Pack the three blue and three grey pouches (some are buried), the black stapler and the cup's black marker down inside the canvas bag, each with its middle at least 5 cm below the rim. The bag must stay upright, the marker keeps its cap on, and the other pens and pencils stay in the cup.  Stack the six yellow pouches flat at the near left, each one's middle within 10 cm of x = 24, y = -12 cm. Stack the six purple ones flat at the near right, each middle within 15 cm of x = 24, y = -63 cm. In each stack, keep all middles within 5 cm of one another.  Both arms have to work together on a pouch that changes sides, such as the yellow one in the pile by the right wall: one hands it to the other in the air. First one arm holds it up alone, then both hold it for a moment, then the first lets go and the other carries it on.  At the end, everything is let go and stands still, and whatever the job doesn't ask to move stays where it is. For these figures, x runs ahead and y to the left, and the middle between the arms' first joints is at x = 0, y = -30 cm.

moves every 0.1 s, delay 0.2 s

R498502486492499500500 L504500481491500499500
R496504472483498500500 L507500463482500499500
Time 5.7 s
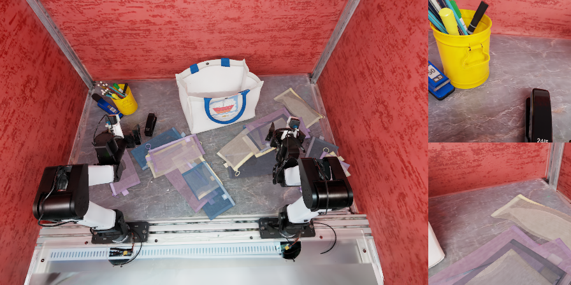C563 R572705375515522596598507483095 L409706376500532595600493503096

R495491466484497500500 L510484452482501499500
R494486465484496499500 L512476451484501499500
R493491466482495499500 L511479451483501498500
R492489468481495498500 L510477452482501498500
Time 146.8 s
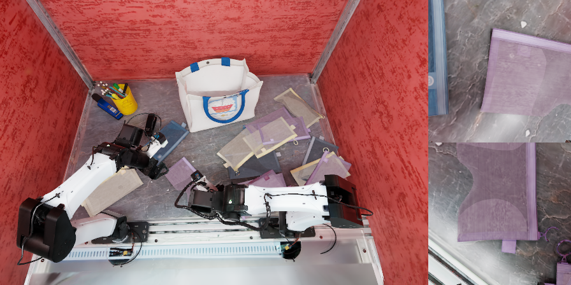C563 R494707300472590533576500565050 L451709335537591520572485432091

L504497495
L502498493496500497500
L505497491495501496500
L506497490495502495500
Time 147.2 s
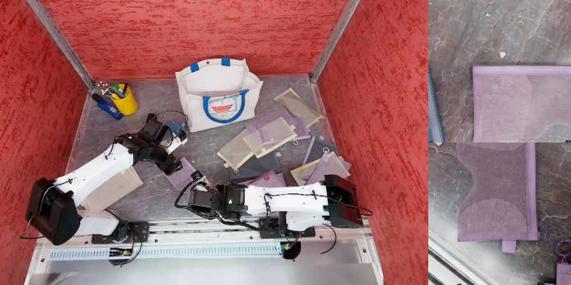C563 R494707300472590533576500565050 L461707338532592522565496424091

L507497491496502495500
L507496493497502495500
L507496494498502495500
L505496496499501496500
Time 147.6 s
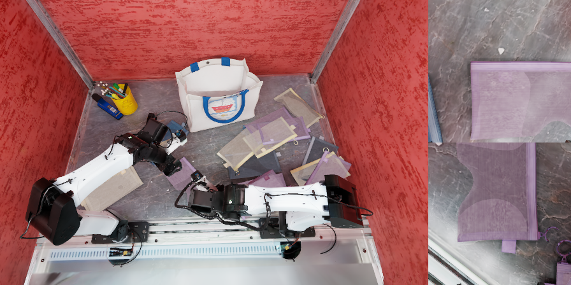C563 R494707300472590533576500565050 L461707337532593519565493424091

L503497498
L501497499
L500499500
hold
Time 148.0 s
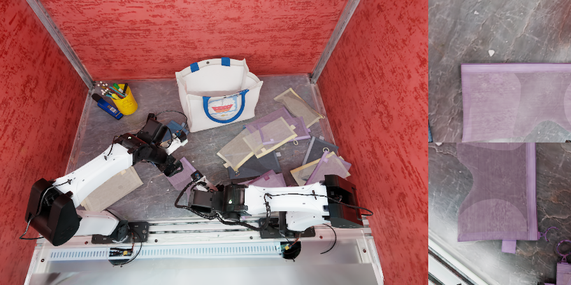C563 R494707300472590533576500565050 L462706336536592518564490424091

hold
hold
R493520502500499504500 L503521508504500498500
R485539505501499509500 L506540516507500496500
R490557505501498506500 L504558512505499497500
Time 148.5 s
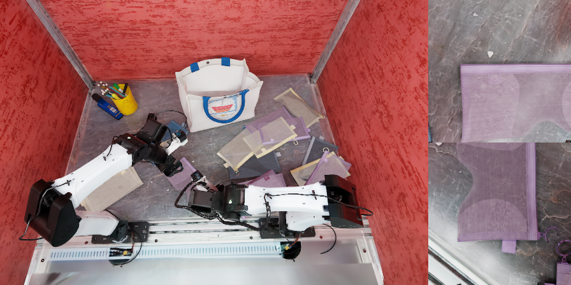C563 R494708300471590533576500565050 L463706336537591519564490424091

R493559506501499505500 L502564510503499499500
R491542506501499505500 L503552507502500500500
R489529506500499505500 L504539505501500500500
R489516505500500504500 L504520506501500500500
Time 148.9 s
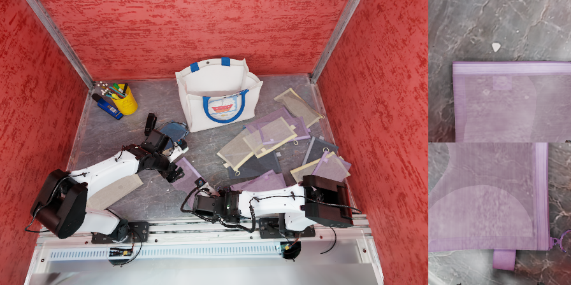C563 R497729301475591532576498565050 L461726335535592518565490424091

R494513503500500502500 L502512503
R498508501 L500508501
R499505500 L499508499
R501504500 L499508498
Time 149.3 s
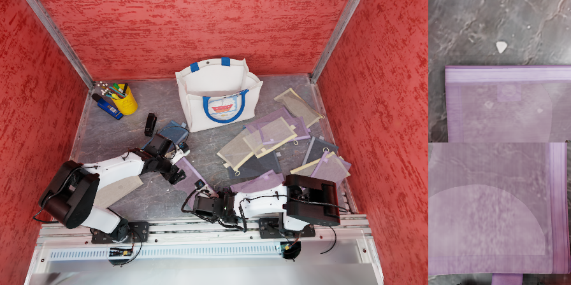C563 R495733302473591532576499565050 L462730337536591519565490424091

R502504500 L499508497
R503504500 L498509497
R503504500 L498508497
R503504500 L498506498
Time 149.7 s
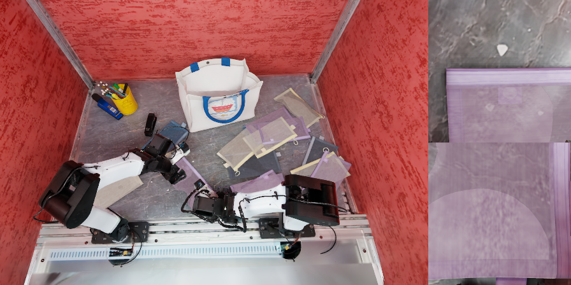C563 R495733302472590533576500565050 L462730337537591520565490424091

R503504500 L499502500
R503504500
R504504499
R504504499 L500503500
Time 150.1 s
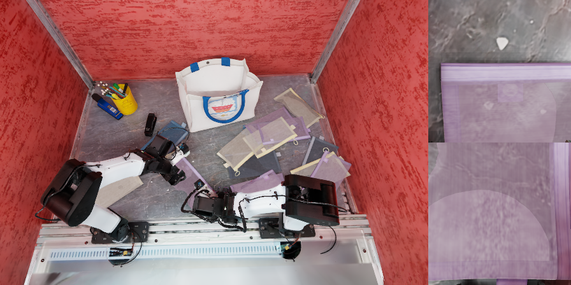C563 R494733302471590533576500565050 L462731336536592518565490424091

R504504499 L500506500
R504504499 L499508500
R504504499 L499507500
R504504499 L502504494
R504504499 L504504487
R504504499 L503504486
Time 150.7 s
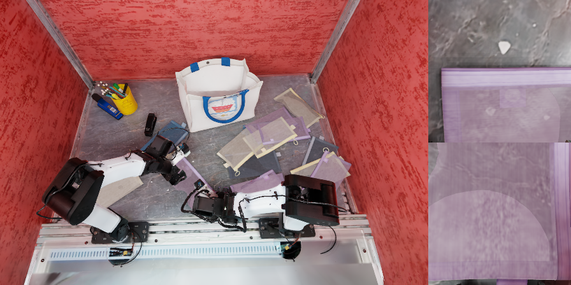C563 R494733302471590533576500565050 L462732337537591520565490424091

R504504499 L504503483497500501500
R504504499 L503501481495499501500
R504504499 L503500480495500501500
R504504499 L501500480495500500500
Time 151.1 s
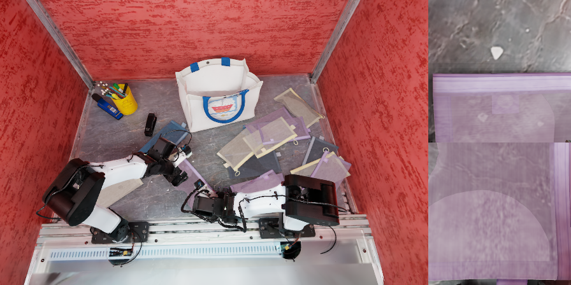C563 R494733302471590533576500565050 L464733336536591522565493424091

R504504499 L500500482495500500500
R504504499 L501501482495500500500
R504504499 L504501481494500499500
R504504499 L503501482494501499500
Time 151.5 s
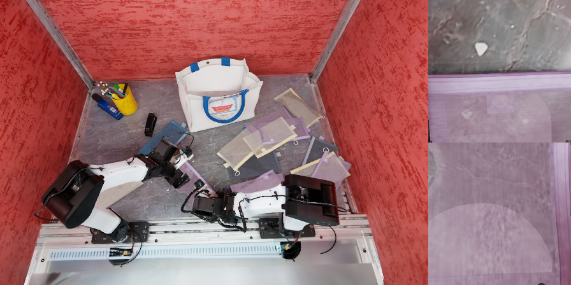C563 R494733302471590533576500565050 L465733334536591521565492425091

R504504499 L503501482494502499500
R504504499 L503501482494502499500
R504504499 L503502482494502499500
R504504499 L500500500500500500500
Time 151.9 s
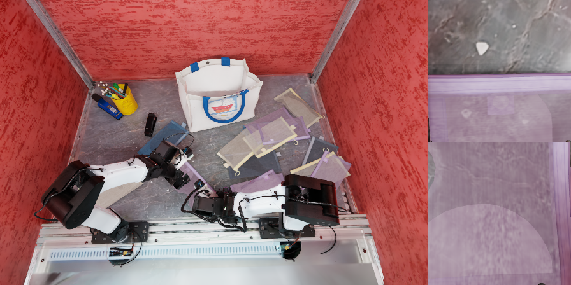C563 R494733302471590533576500565050 L465733334535591523567493426091

R504504499
R504504499
R504504499
R504504499
R504504499
R504504499
R504504499
R504504499
R504504499
R504504499
R504504499
R504504499 L504497497499501498500
R504504499 L508494494499503497500
R504504499 L511485492500505488500
R504504499 L514477491501506479500
R504504499 L513468490497503469486
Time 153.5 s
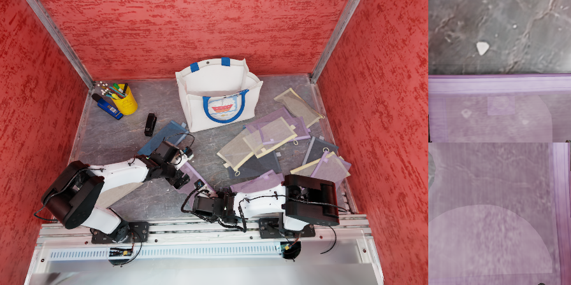C563 R494733302471590533576500565050 L465732334535591523567493426091

R504504499 L513461491494499463486
R504504499 L514458486487499462479
R504504499 L515457480481501464486
R504504499 L516458477477508466479
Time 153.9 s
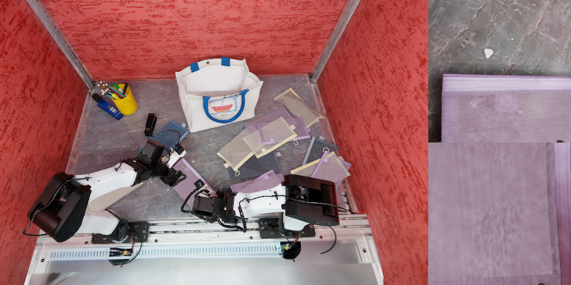C563 R494733302471590533576500565050 L464726334553581526568478430076

R504504499 L516460472474515467486
R504504499 L516464472471515473480
R504504500 L516471470468514478487
R504504499 L511473476474510492477
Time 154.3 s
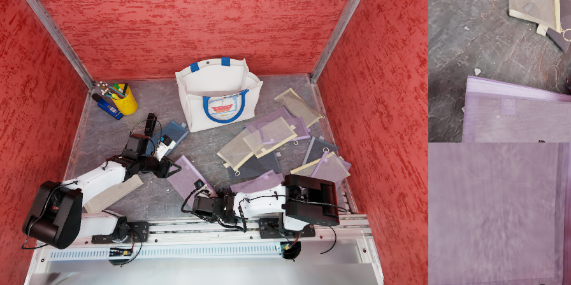C563 R494733302471590533576500566050 L464716334573566517559451436050

R504504499 L509470483482508502483
R505504499 L510470489488507507466
R506504499 L510474492490506509475
R506504499 L507482495494503506492
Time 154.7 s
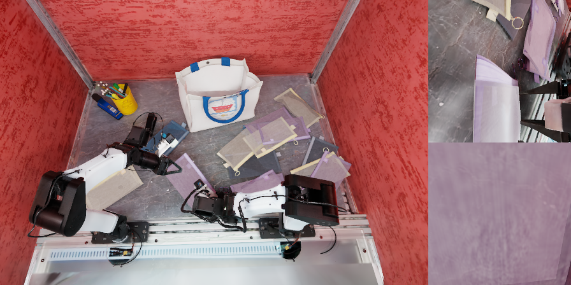C563 R494733302471590533576501566050 L469706328580560491547430446008

R505504499 L504491498499501506500
R506504499 L503493497501501503500
R505504499 L504492498
R505504499 L502492499
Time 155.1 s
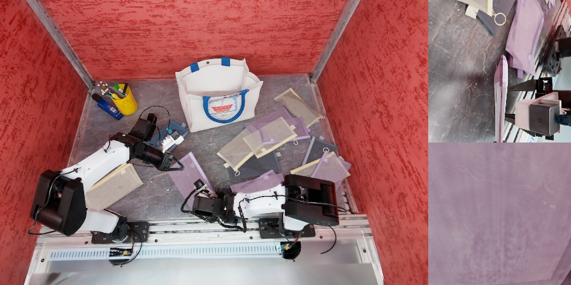C563 R494733302471590533576501566050 L472702327578561486547429447002

R505504499 L502492499
R505504499 L502492499
R505504499 L502492499
R505504499 L502492500
R505504499 L502493500
R505504499 L501493500
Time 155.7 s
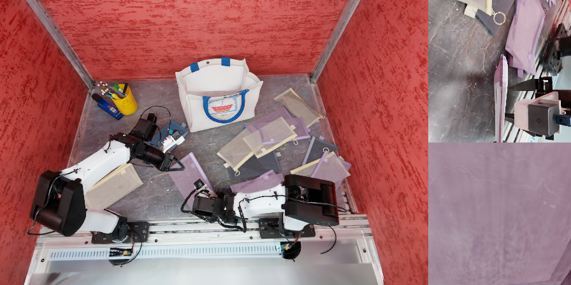C563 R494733302471590533575501566050 L472701326577562486547430446002

R505504499 L500494500
R505504499 L500495500
R505504499 L501496500
R505504499 L501497501
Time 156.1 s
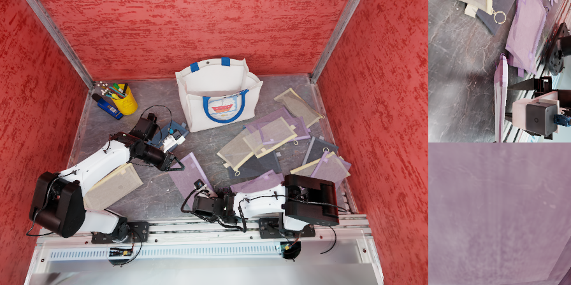C563 R494733302471590533575501566050 L472700326576564486548431446002

R505504499 L501497501
R505504499 L502498501
R505504499 L502498501
R505504499 L502498501
R506504499 L501498501
R505504499 L501498500
R505504499 L501498500
R505504499
R505504499
R505504499
R505504499
R514499495499501496500 L498499500
R522495491499502493500 L496499501499501500499
R528483487499502492500 L495493500497501500499
R529470485499502493500 L493489499497501502499
R521456484499502498500 L492481506500499503499
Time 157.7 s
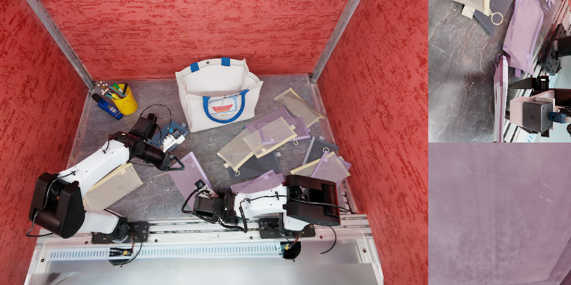C563 R498733300475591532576498566050 L473697326578561484546428448002

R510445484499502503500 L493472512501497504499
R488451470494496511530 L494477518504487499499
R473463456489491517530 L495487520504478494499
R469473434481485520516 L491501516499471489499
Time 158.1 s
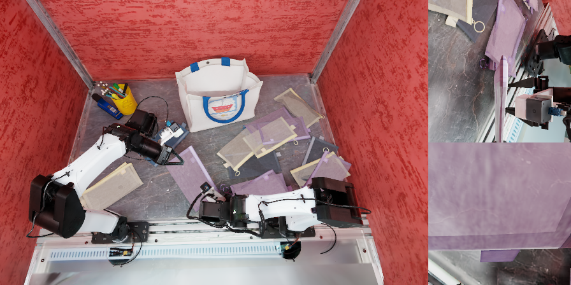C563 R501721294473592529574500567064 L473686329581557487543426448002

R466473421475482523500 L491506518496467485499
R466466413468481527500 L489504525494466482499
R469463411464482528500 L488498530494466479499
R467465435462492527500 L484489538494467477499
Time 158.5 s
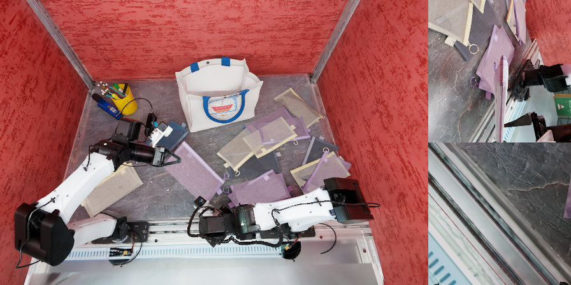C563 R494716273456590504558525578080 L470685327589544506544417465002

R463466458460501526500 L480484542494467475499
R460474505466516524500 L475480546495468476499
R458479539472526522500 L472479546496469476499
R464483564479532519500 L472481545497471479499
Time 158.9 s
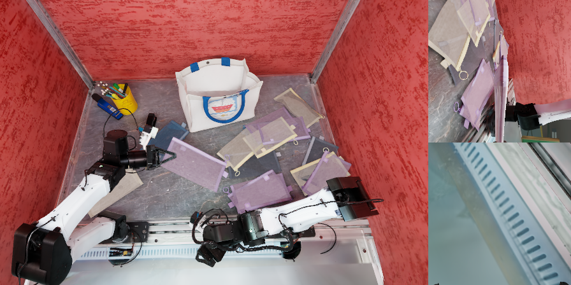C563 R489714260443579477548555568080 L466684333593528526532407484002

R470486572484532517500 L472485544497473481499
R480485575488531517500 L476493539497476486499
R487485576490531517500 L477500535497478490499
R496484577492531518500 L482503526499483495499
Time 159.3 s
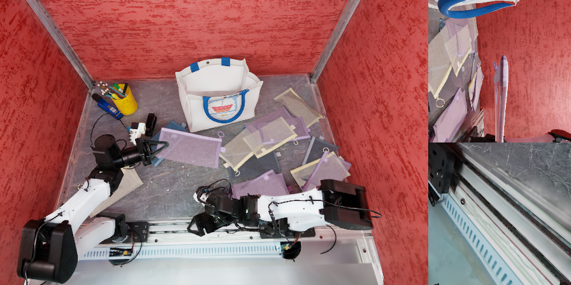C563 R483717285427568490563572531080 L459680343589511544513401499002

R502483578494530518500 L485506521500485498499
R510481577496530518500 L488507517501487500499
R515478577498530518500 L489508516502488501499
R522476574500529519500 L489509515502488501499
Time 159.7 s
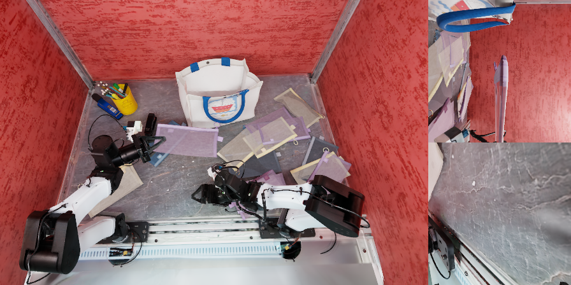C563 R486720307423563510563577504080 L457679346588508547508400502002

R527475573501529520500 L488510516502488502499
R534472569503528521500 L488509515501488502499
R538468567504527522500 L488510515501488502499
R542458562508525525500 L490508514502488502499
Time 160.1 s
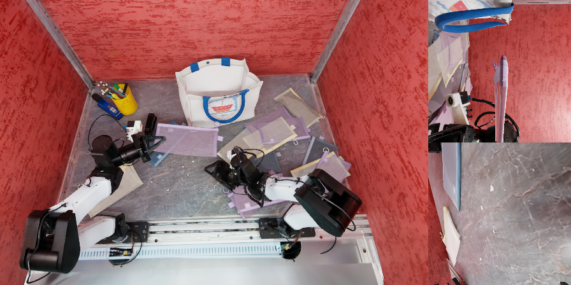C563 R498720331425556535552583480080 L457679346588507547507400502002

R544450557511523528500 L491505512502490501499
R542436541517516532500 L493501510502492501499
R538423528523509534500 L495498508502495501499
R512417501526494531500 L497499505501497501499
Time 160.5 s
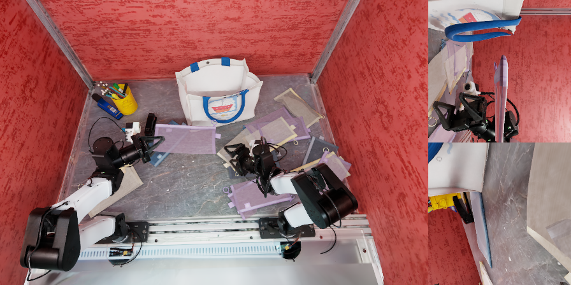C563 R518715352432539562523592467080 L455681348584508553508400503002

R488415479528481527500 L499499503
R469425463526473520500
R466436457524472515500
R471449463520478510500
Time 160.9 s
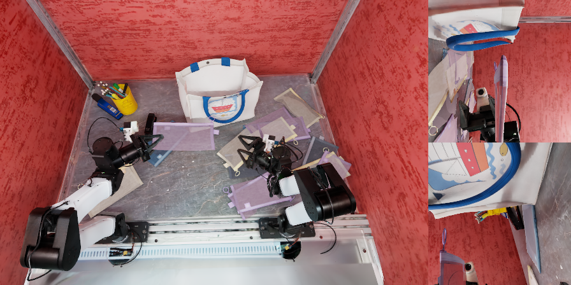C563 R523701352425514565501598480080 L454681350582508556509400502002

R478459471516484508500
R476468492512493505500
R470475508509498504500
R460477520508500503500
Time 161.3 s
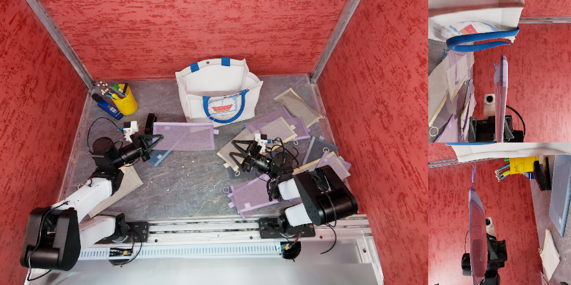C563 R515692343413500549495599491080 L454681350582508556509400502002

R458478530507503503500
R461479528507503503488
R466480525507503502488
R475481519507503502473
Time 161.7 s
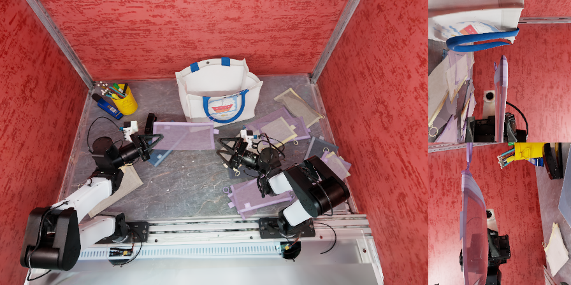C563 R501690345410498544494600492077 L454681350582509556509400502002

R481481514507502503480
R489482509506502503460
R494483507506502503460
R496483505506501503465
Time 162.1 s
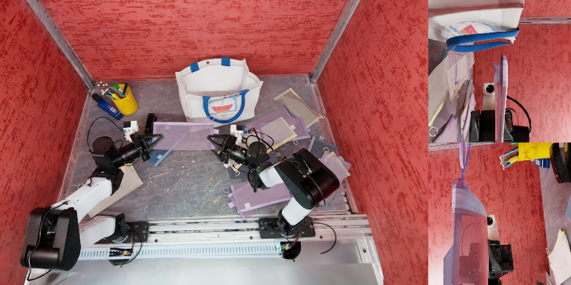C563 R493689350410498544494600493035 L454681350582509556509400503002

R497487503504501501486 L501494498503500499499
R496491502503500501500 L501492498503501498499
R496491502503500500500 L500493498503500498499
R497492502 L500494498503500499499
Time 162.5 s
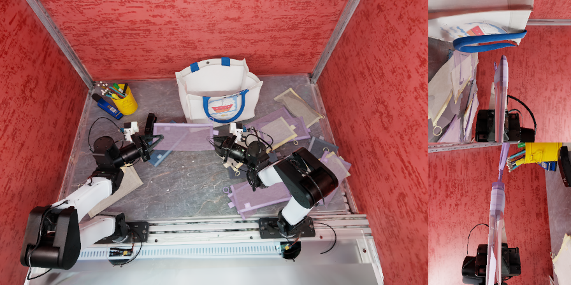C563 R493687351411495545492600496002 L454683350582511557510401505002

R498495500 L501496498
R498497500 L501498498
R498499500 L501499498
L501500498
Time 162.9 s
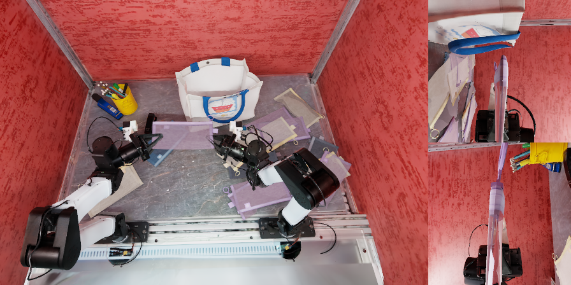C563 R493685351411494545492600498002 L454681351581509557509400502002

L502501498
L502502498
L502502498
L502502498
R499501500 L503502496499502500539
R499501499 L503503495499503500539
L497505490498505500535
R502494501502501502499 L488510487495507501511
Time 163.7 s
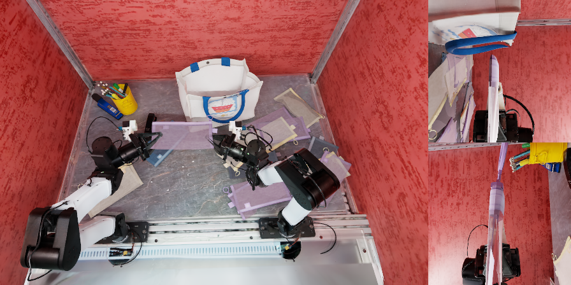C563 R492686351410495544493600497002 L454680350582507557509400500027

R501498499502499500499 L464511488493503501506
R499503497502498498499 L444514491491498501500
R508515488503491489499 L440532515480483505460
R517526479505485480499 L449547535470473507460
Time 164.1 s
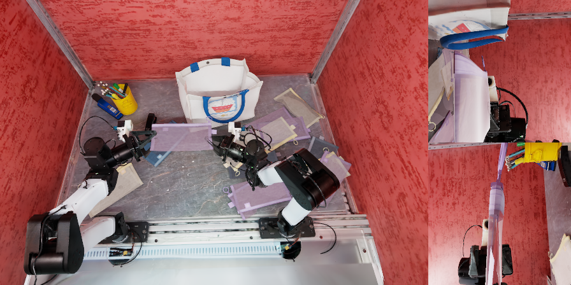C563 R492687351410497544495600497002 L444678348582506557508400500049

R530528471509480476499 L468559541461472511474
R539529466512478475499 L472571539455470515500
R540530464511477477499 L482576526452474521500
R540531464510477480499 L488578515451476526500
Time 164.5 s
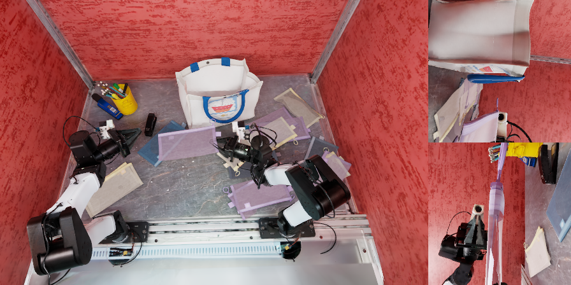C563 R500691348407511535515599507002 L432685360565526571510404525002

R538528464508479485499 L493575504453479532500
R536523466507480489499 L494572495454481536500
R533515468506483494499 L495563491457482541500
R532509470505486498499 L495553489460482544500
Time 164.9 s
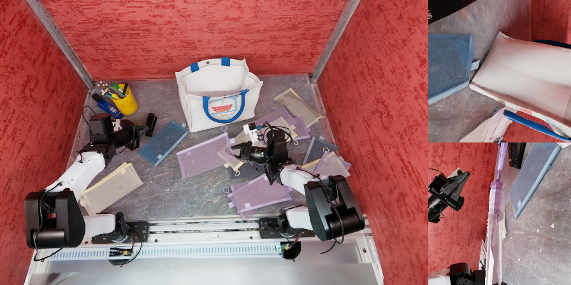C563 R514699342407527524532593520002 L436699369544562564523423559002

R531507468501490501499 L512540497468484546500
R530505468499493503499 L525529505475487546500
R528503467496496505499 L517524500482492534500
R526502467494498506499 L498521493487496521500
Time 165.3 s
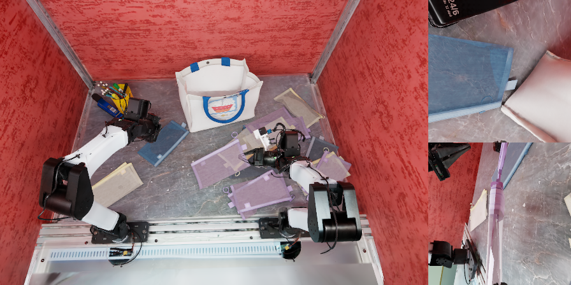C563 R526703337408533521537589526002 L451705376515586549539449577002

R525501465490500507499 L473521482488495515500
R524498464489501508499 L470519484489496513500
R524494464488501508499 L476518484490497512500
R524493462488499507499 L479518484490498511500
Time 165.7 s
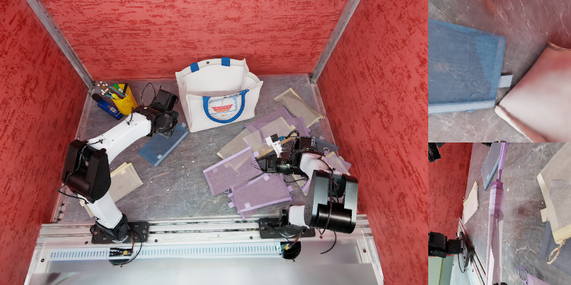C563 R536707332409535521539590521002 L457706378506588547542455579002

R525492460490495506499 L480517484490498511500
R526491459491491506499 L480518484490499511500
R527491459494488507499 L482517485490499510500
R528491460497486507499 L486515487491499508500
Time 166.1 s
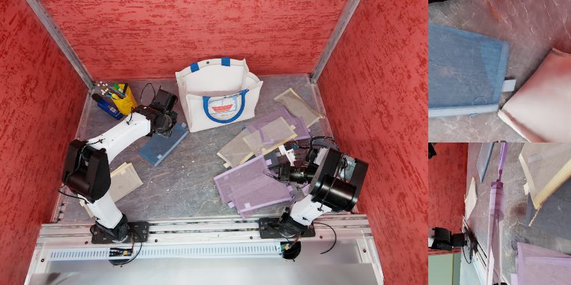C563 R547709325409535521538592512002 L455706378504589546542457580002

R523493467499488507499 L490512490493500506500
R518495474499491506499 L495505493496501503500
R507500483497495506499 L498500497
R500505491495499507499
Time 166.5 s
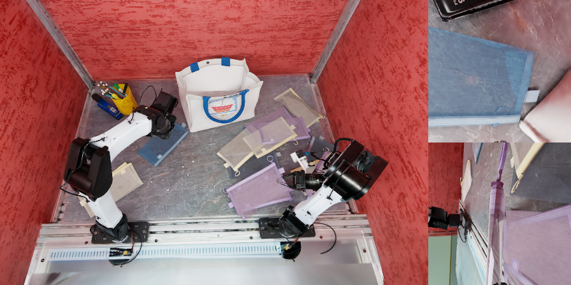C563 R560712316408537513539590518002 L451711374496592539543466584002

R496507494495500508499
R495509496495501507499 L501498501
R495507496496501505499 L502498501
R496506496497501504499 L501498501
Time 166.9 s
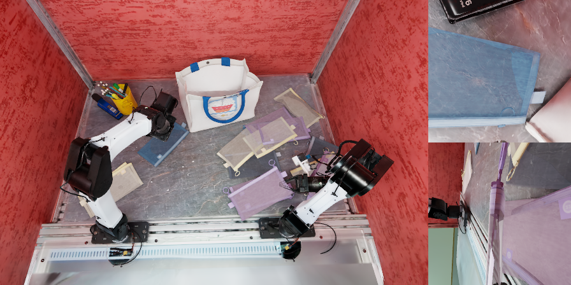C563 R561714315406534510535592517002 L451711374496592538544467584002

R496504497497501504499 L502498501
R496504497497501504499 L502498501
R497502497499501500519 L502498501
R499500498500501497519 L501498501
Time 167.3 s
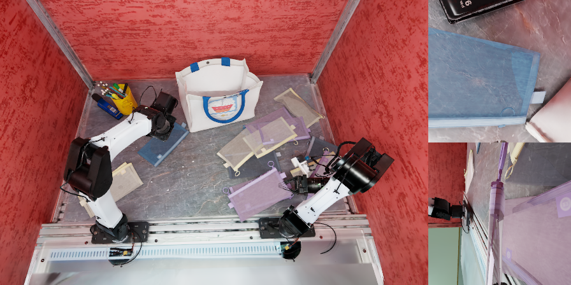C563 R561716315406532510533593515002 L451711374496592538544467583002

R504505500502502492533 L501498501
R507506502503502488520 L501498501
R510513503503503486515 L501498501
R512518504503504486505
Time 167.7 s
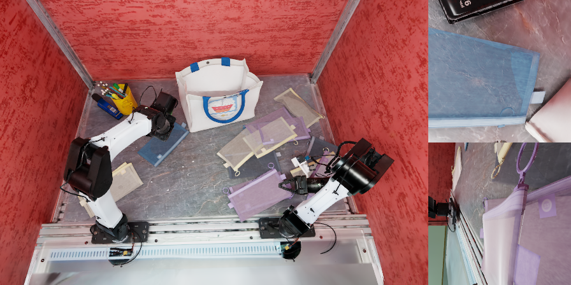C563 R563719315409540511542588522034 L451711374496592539544467583002

R510519502501504489500
R508517501500504491500
R510506501498504494500
R512496502497504497500
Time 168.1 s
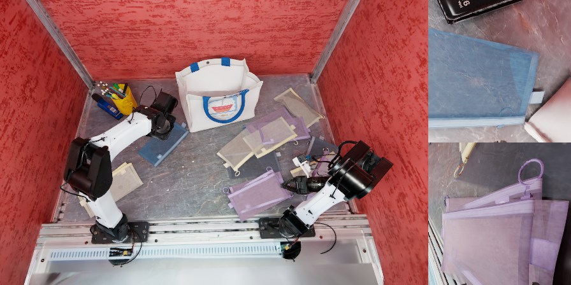C563 R568725318418556514557576530043 L451711374496592539544467583002

R512485502497505497505
R511478502497505497505
R503463499497507496507
R496453496495509497500
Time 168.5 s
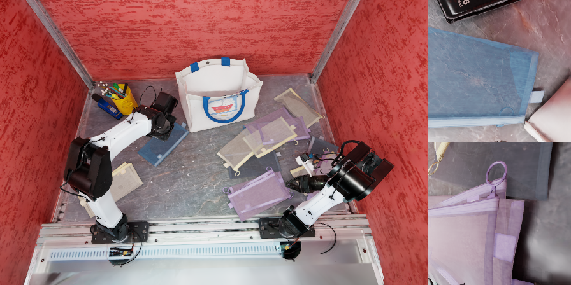C563 R575726321426565518567566534048 L451711374496592539544467583002

R471446502492503497460
R449446509489496497460
R432447513486489498474
R432449512485489497494
